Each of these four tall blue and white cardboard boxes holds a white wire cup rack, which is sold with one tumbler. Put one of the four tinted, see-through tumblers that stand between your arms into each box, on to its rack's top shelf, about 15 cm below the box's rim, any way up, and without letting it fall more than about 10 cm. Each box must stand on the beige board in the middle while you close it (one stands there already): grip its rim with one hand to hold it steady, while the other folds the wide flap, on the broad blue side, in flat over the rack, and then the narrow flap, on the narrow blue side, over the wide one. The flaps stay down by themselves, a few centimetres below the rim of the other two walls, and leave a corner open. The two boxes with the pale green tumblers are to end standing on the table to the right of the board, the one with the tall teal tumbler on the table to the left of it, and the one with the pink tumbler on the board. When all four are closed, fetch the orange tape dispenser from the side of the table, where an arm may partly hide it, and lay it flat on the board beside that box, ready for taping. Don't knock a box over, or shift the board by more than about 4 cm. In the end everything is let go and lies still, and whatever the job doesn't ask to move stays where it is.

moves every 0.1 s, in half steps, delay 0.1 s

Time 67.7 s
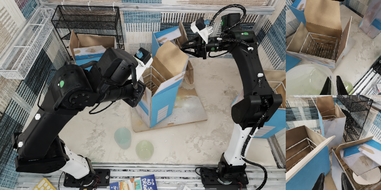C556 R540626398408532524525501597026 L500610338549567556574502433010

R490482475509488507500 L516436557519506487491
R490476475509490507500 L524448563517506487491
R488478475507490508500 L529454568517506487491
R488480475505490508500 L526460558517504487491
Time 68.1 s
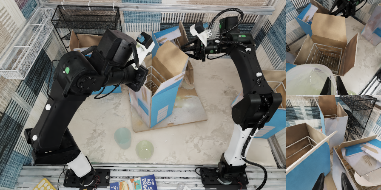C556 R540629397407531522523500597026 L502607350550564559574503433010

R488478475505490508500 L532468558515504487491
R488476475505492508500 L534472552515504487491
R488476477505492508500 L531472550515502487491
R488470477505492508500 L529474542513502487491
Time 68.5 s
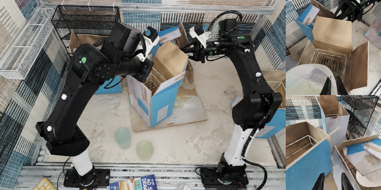C556 R540630397407530520522501598026 L506610359549565558574504433010

R489466479505492508500 L524474532511502487491
R488468477505492508500 L520472527511502487491
R491468479504494506500 L516468523511500487491
R493472480504494506500 L513466519513500487491
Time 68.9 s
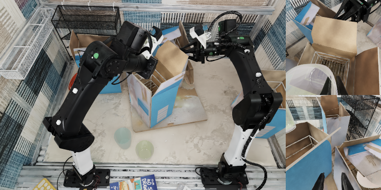C556 R539630396406529520521500598026 L509614364548566558575504434010

R495478486 L511466517513500487491
R495488492 L511466515513500487491
R496496498 L511470515511500489491
L511470515511500489491
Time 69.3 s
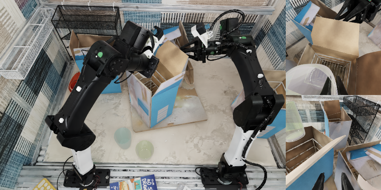C556 R539626394405526518519499598026 L510615366548566558575504434010

L509470515511500489491
R498504500 L509466511511500489491
R500506502 L507462508511502489491
R500506502 L506462506511502489491
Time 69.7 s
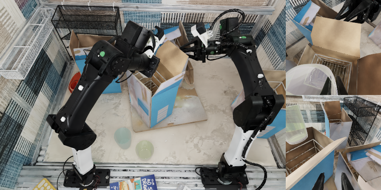C556 R539626394405526518518499598026 L511616367547567558575504434010

R500506502 L504460504511502489491
R500506502 L500458502513502489491
R500506502 L500460502511500489491
R500506502 L500468502509500491491
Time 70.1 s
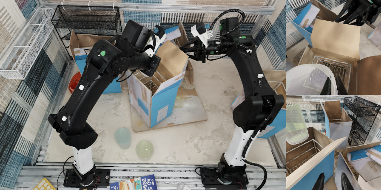C556 R539626394405526518518499598026 L512615368549565559575503434010

R500504502 L498474498508500493491
R500504502 L498482498506500496491
R500504502 L496490496
R500504502 L496494494
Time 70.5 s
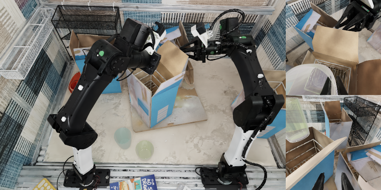C556 R539626394405526518518499598026 L512612369550562560575503434010

R500504502 L496496494
R500504502 L498500496
R500504502 L500506498
R500504502 L502508500
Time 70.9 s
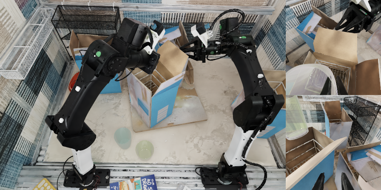C556 R539626394405526518518499598026 L512611368551560561575503434010

R502504502 L502508500
R500504502
R500504502
R500504502
R502504502
R500504502
R500504502
R500504502
hold
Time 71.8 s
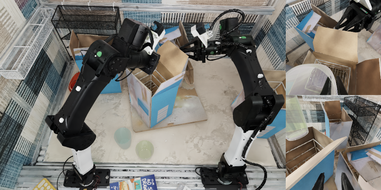C556 R539626394405526518518499598026 L512611368551561561575503434010

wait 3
L503530510490496505491
L503558520483492511491
L506572524477492514491
L512596535473488516491
L515604539471486516491
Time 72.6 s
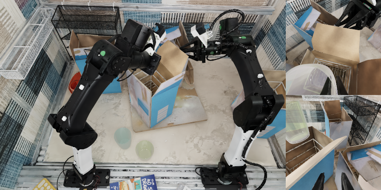C556 R539626394405527518519499598026 L513618370547567558576503435010

L514600537473486514491
L514602535475486514491
L512604533477486514491
L510592529481488513491
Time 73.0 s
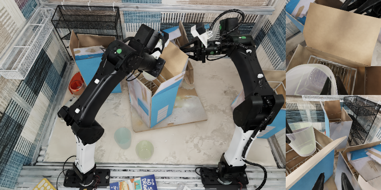C556 R539626394405527518519499598026 L515629374541574553578501438010

L510578527487490509491
L508564528492492507491
L504560524494492504491
L499538520498492502491
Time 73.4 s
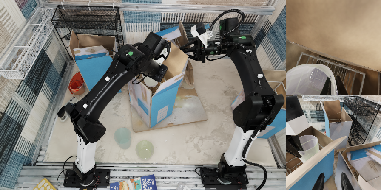C556 R539626394405527518519499598026 L517641376536580547579500439010

L495522516502492500491
L493508513504494498491
L489506509504494498491
L486500507504494498491
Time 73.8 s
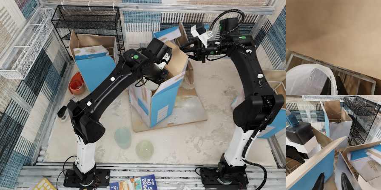C556 R539626394405527518519499598026 L519649377534582546579501439010

L486496505504494496491
L488496505504494496491
L488498505504494498491
L490494505504494498491
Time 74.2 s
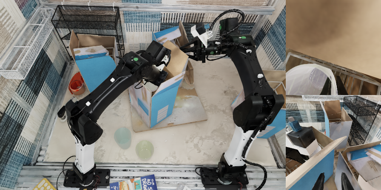C556 R539626394405527518519499598026 L518651378534582546580501439010

L490490505504494498491
L488488505504494498491
L488486503504494498491
L488486503502494500491
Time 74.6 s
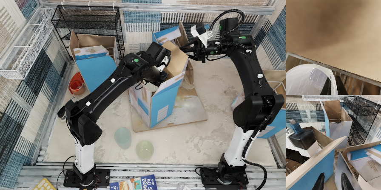C556 R539626394405527518519499598026 L518652378535581546580501439010

L488486503502494500491
L488486503
L488486503
L490488501
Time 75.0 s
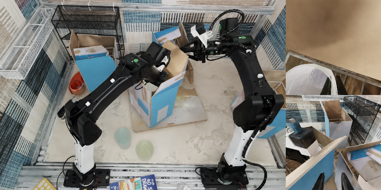C556 R539626394405527518519499598026 L518652378534581547580501440010

L494490500
L498494498
hold
L500504496
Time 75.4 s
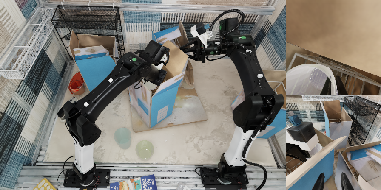C556 R539626394405527518519499598026 L517649379534580549581501442010

L500508496
L500506498
L502504500
L502504500
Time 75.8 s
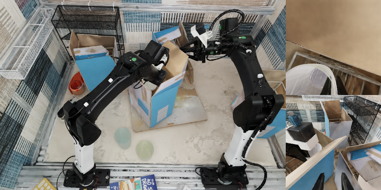C556 R539626394405527518519499598026 L517650378534581549581501442010

L502504500
L502504500
L502504500
L502504500
L502504500
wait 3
L502504500500500500519
L502504500500500500519
L502504500500500500515
L500504498
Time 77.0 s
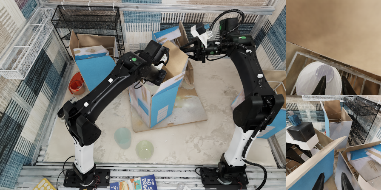C556 R539626394405527518519499598026 L517649379534580549581501442026

L498506498
L498506498
L491512493494500504500
L487518487490500507500
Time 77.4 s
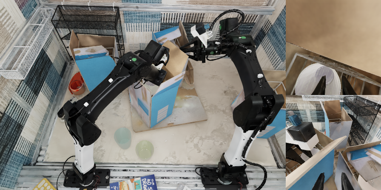C556 R539626394405527518519499598026 L517650379534580549581501442027

L485498483491502509500
L482480477491502509500
L487446481496504504500
L495436486500504500500
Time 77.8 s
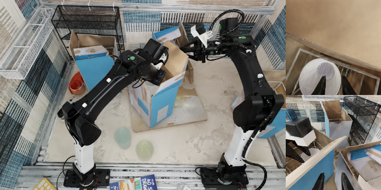C556 R539626394405527518519499598026 L515645377534581549581501442027

L495430482504510498500
L494430476508514495500
L496436472512520495500
L502438470514526493500
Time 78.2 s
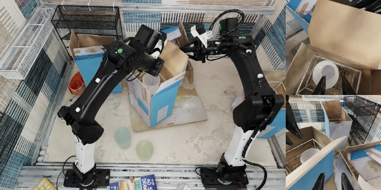C556 R539626394405527518519499598026 L514627376541573556580501440027

L495454482512532493500
L487452493513538489500
L469468520513538489500
L459486543511536491500
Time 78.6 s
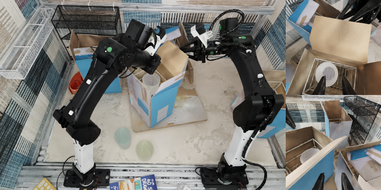C556 R539626394405527518519499598026 L511620374549568554573502431027

L475500542510532493500
L485516545506530496500
L489528547504530496500
L484534555504528496500
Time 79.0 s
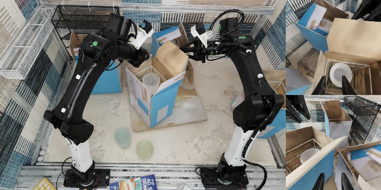C556 R539626394405527518519499598026 L502620382556565552567503426027

L489532547502520498500
L499546548500520498500
L505556550498520498500
L511556543496518498500
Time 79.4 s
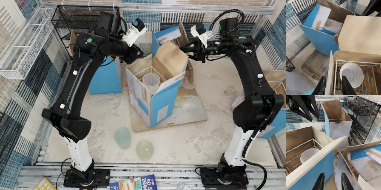C556 R539626394405527518519499598026 L497623389559563551562504422027

L511560539496512500500
L518560527496512498500
L521548517496512498500
L519534511498510496500
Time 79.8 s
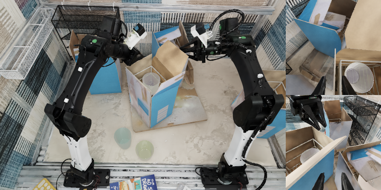C556 R539626394405527518519499598026 L497632393559566547560503420027

L519518509502508496500
L518526505500508496500
L514518501500508496500
L514508499502508496500
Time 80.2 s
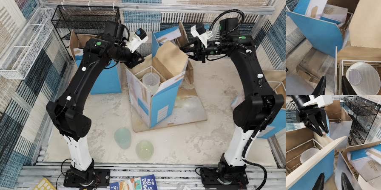C556 R539626394405527518519499598026 L498638395559567545560502420027

L514500499504508494500
L514504497504508494500
L514508497502508496500
L516508497502508496500
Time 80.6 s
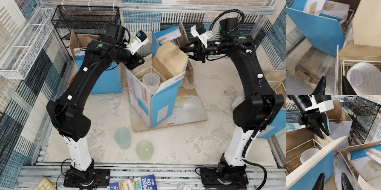C556 R539626394405527518519499598026 L498640395559567545560502420027

L514502497502508496500
L512500497502506496500
L512496495502506496500
L510494493502506496500
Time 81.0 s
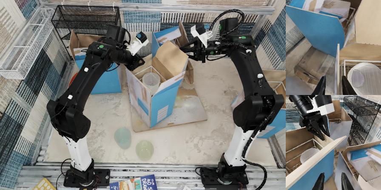C556 R539626394405527518519499598026 L498642396559567545560502420027

L510494493502506496500
L510494493502506496500
L510494493502506496500
L510496493500506496500
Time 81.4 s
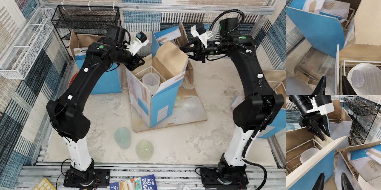C556 R539626394405527518519499598026 L499641396560566545559502419027

L508498495
L506500498
hold
hold
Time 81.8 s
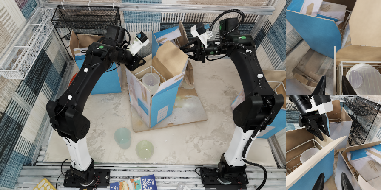C556 R539626394405527518519499598026 L500641395562565544557501418027

hold
hold
R500500500500500500474 L500502500500500500473
R500500500500500500474 L500502500500500500473
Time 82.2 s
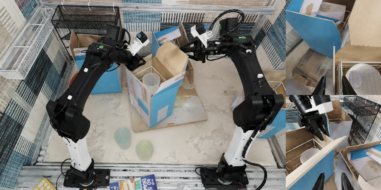C556 R539626394405527518519499598018 L500641395562565544557501418019

R500500500498500500491 L500502502500500500489
hold
hold
hold
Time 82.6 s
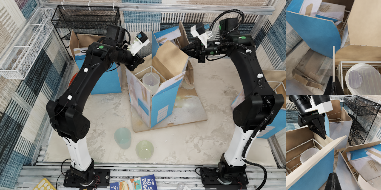C556 R539627394405527518519499598000 L500641395562565544557501418003

R491502493498490500500
R481506487494480502500
R468496476494478498500
R461488458492480497500
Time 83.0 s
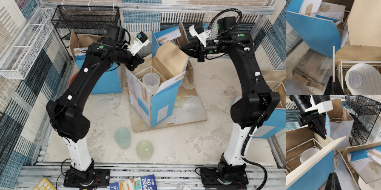C556 R537627395405528514515500599000 L500641395562565544557501418003

R452466441495490488500
R448450435499498482500
R459456449501504482500
R458466447500508476500
